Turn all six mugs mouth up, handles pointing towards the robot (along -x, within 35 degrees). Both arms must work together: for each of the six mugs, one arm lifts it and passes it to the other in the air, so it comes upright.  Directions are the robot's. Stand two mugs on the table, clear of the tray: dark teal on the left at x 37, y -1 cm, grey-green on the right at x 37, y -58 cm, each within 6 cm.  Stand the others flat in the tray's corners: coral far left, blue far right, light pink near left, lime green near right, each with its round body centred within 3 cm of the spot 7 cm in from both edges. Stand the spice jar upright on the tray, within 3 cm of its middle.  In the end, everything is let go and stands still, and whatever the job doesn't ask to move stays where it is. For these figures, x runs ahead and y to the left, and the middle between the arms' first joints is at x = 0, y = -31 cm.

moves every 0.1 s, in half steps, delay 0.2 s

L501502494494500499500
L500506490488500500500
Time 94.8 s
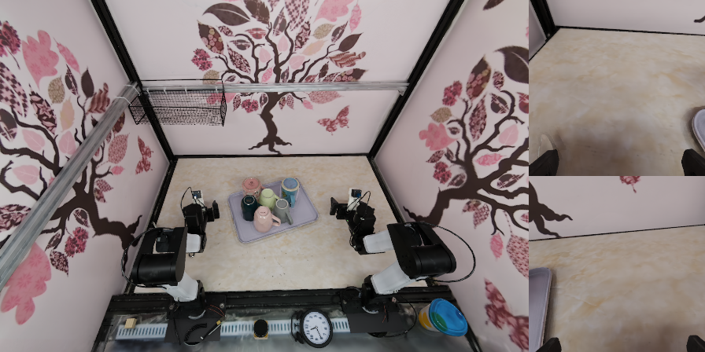C550 R586697383496527596600507502094 L431703381488539591599500513094

L502486486484502501500
L504462489483504503500
L526434513481518513500
L545426534476532522500
L571440543464548528500
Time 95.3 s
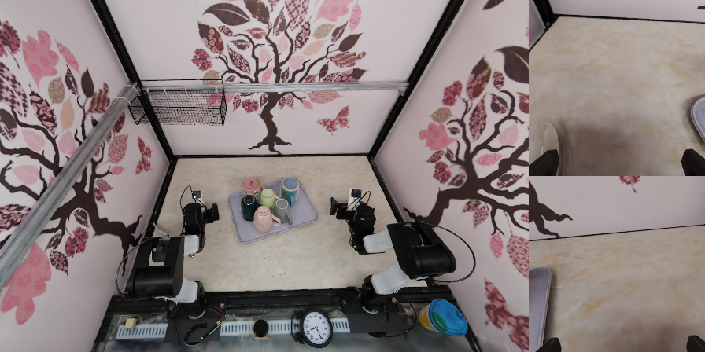C550 R586697383496527596600507502094 L431701379489546588599501512094

L591458539456558533500
L601476524451564534500
L607492513447568535500
L608502497447572535500
L610498487449574536500
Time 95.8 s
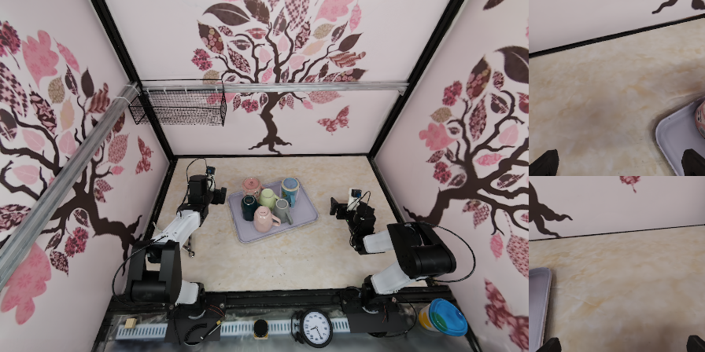C550 R586697383496527596600507502094 L445684391504557582597518483094

L610496475452578532500
L610496467454580530500
L608498452454580528500
L608500442457582527500
L606502430457584523500
